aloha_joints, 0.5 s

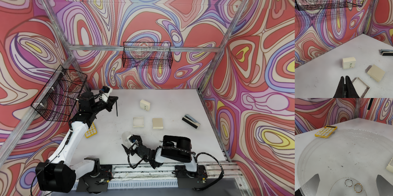R joints 78 115 33 69 27 7, 174 111 76, 64 74 -20, 76 -65 -1, 91. L joints -5 65 58 -11 35 10, 355 182 319, 73 -63 -26, -65 -76 2, 5. Camera -142 -6 911, 65 -1 -76, 0 -100 2
[-0.088, 1.135, 1.005, -0.192, 0.618, 0.183, 0.06, 1.355, 2.012, 0.582, 1.198, 0.475, 0.121, 0.99]

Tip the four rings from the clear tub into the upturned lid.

[-0.088, 1.135, 1.005, -0.192, 0.618, 0.183, 0.02, 1.347, 2.025, 0.587, 1.198, 0.460, 0.111, 0.99]
